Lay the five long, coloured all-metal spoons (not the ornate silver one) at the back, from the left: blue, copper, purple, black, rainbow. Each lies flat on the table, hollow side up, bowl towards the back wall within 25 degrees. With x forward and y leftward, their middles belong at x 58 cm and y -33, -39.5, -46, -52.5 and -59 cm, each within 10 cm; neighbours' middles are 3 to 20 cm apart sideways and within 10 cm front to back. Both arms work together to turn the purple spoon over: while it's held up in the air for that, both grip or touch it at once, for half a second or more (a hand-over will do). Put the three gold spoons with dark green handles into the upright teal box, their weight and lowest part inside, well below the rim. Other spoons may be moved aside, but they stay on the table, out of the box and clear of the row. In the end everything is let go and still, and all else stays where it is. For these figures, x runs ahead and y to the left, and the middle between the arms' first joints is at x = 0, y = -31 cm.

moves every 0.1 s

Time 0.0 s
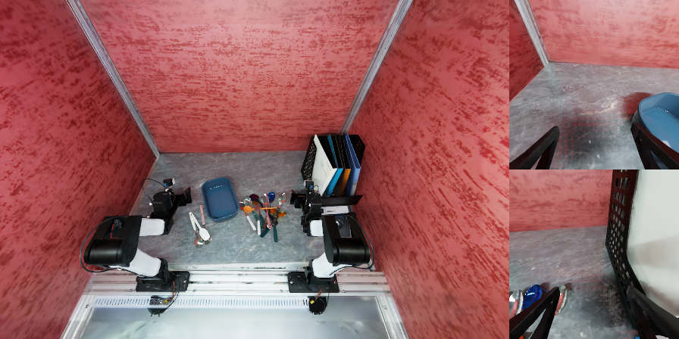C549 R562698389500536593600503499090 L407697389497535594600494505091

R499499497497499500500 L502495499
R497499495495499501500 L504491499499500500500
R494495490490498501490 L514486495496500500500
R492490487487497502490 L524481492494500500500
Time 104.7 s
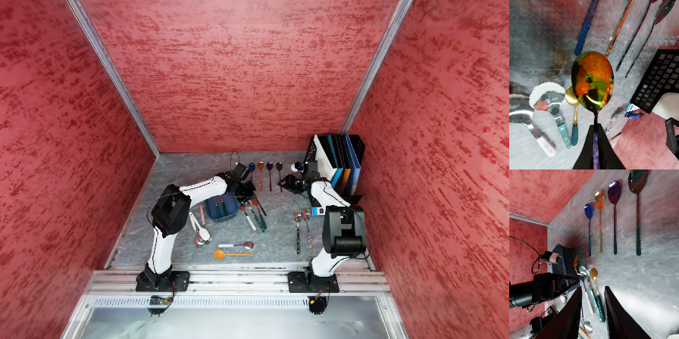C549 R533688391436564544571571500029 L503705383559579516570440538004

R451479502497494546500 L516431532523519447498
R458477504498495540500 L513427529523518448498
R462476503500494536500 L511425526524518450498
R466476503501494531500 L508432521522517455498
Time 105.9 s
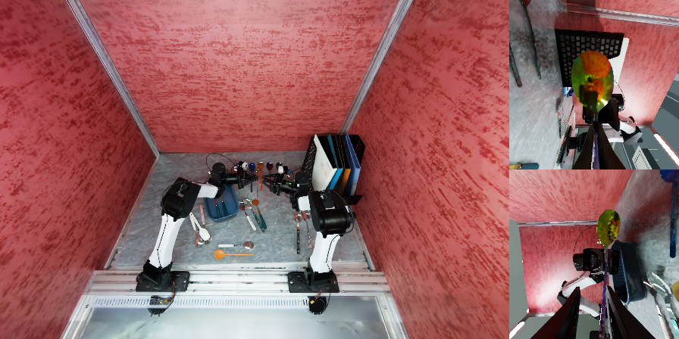C549 R511678393408504538503600498034 L506684399600497502497400506004

R494494498501499505500 L494471501509502492498
R495498498 L495478502507501494498
R496502498 L495483503506500496498
R496504498 L495485503506500496498
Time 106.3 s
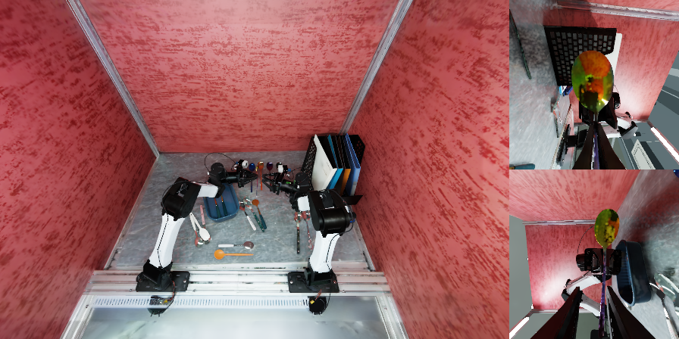C549 R511676393407501538501600499034 L505681398600493500493400503004

R496505498 L495486503506499497498
R497505499 L496489502504499498498
R498503500 L499494501
L500496500
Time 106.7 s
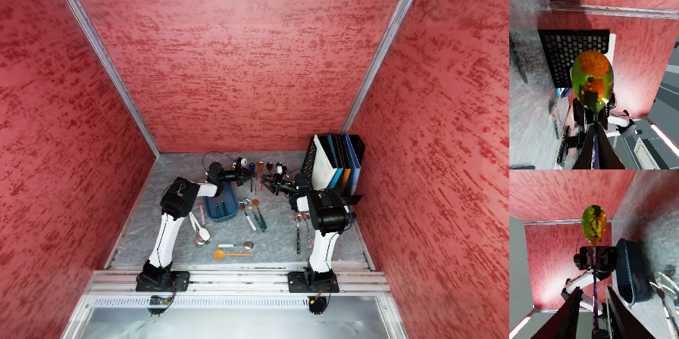C549 R510677392407501537500600498034 L504679399600491500491400499004

L501497500
L501497500
L501497500
L501497500
L501497500
L501497499
L500497500
L500498500
L500498499
L500498500
R493500497500498500500 L500498500
R487501493500496500500 L500497499
R483501491500495500500 L500497499
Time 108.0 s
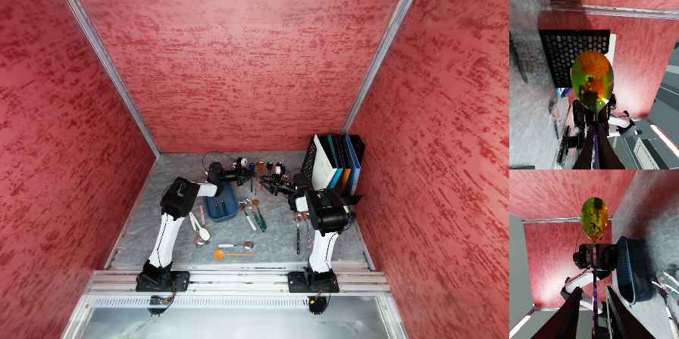C549 R507677391406501534500600498034 L504679399600491500491400500004

R484501491500495500500 L500497499
R489500494501497500500 L500497499
R493500496 L500497499
R497499498501499500466
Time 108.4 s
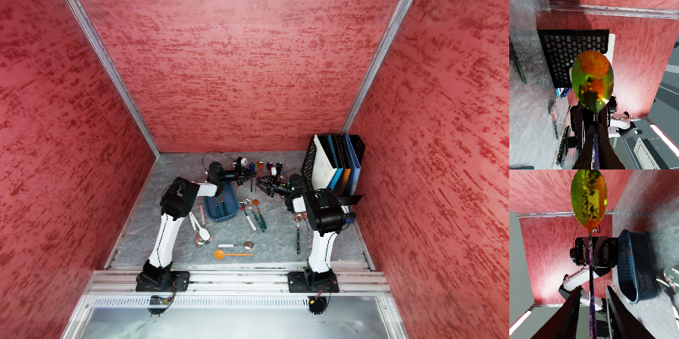C549 R503678389405501531500600498024 L504678399600491500491400499004

R499500500501500500466
R501500500501500500487 L500502500
R501501500
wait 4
L500501500500500500524
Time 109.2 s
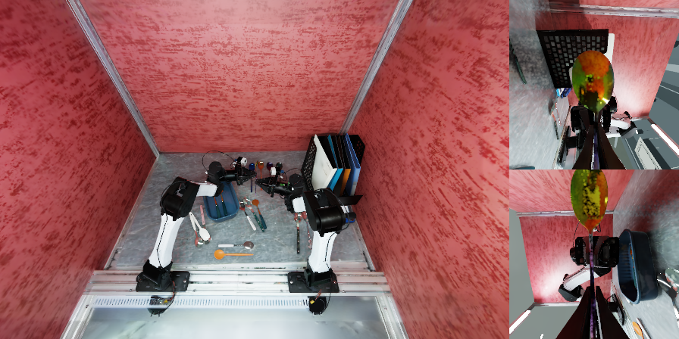C549 R503677389405500530500600499006 L504678399600491500491400498004

L500501500500500500524
L500501500500501500517
hold
R509499498 L491502499
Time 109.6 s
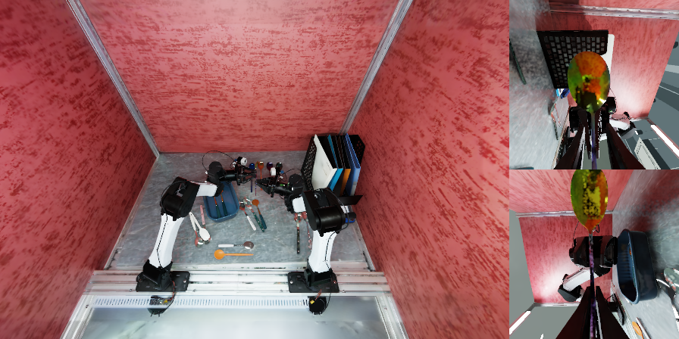C549 R503678389405501530500600498006 L504678399600491501491400499026

R517499496500500498496 L482504498500501501500
R523501496501500495496 L475506496499499504500
R527499498502500493496 L470507495499498507500
R523496501503499490496 L476505492500497511500
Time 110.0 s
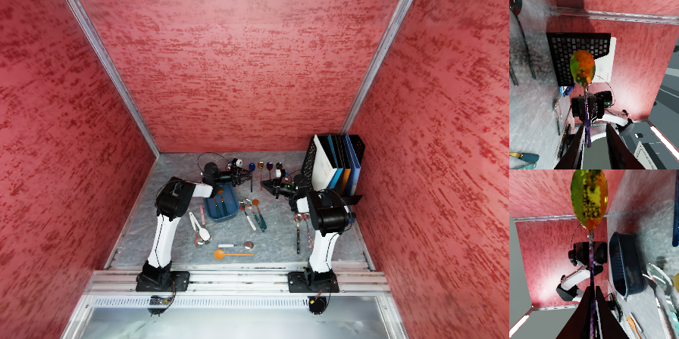C549 R509682389406505533504600495006 L498680399600494503494400501026

R518496502504497487496 L483505489501497514500
R514498505503497485496 L489511486499496518500
R513499507503497485496 L491519486497495521500
R514502506502498484496 L491527486495492525500
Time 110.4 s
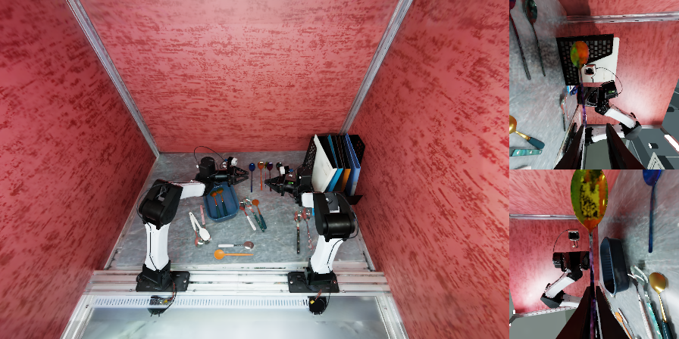C549 R515683392407518532518598497006 L494675395599508509508400498026

R515504506501498483496 L491533483494491528500
R518505508501498480496 L488537478492489533500
R521505510502499478496 L488539472491489537500
R527511513501500473496 L485540467490488542500
